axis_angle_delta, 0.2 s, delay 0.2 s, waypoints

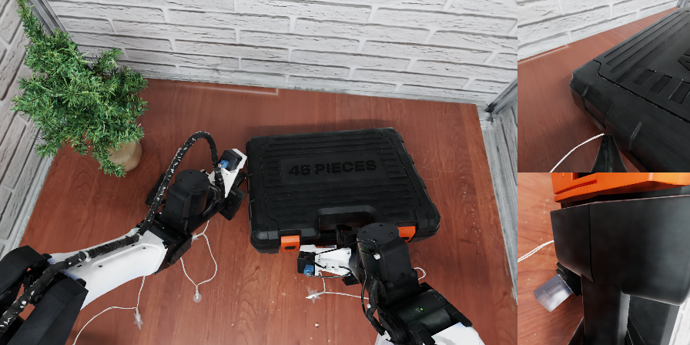R 328 -146 98, 63 24 -74, 73 15 67, 27. L 438 75 78, 74 -48 -47, -54 -84 0, 0. Camera 150 3 757, 41 5 -91, 11 -99 0

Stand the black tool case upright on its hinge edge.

right position: 3.3 -2.1 6.0; rotation: 0.44 -0.88 0.18 7.2; gripper: 1.7
left position: 0.9 -3.9 1.0; rotation: -0.69 -0.30 -0.66 1.3
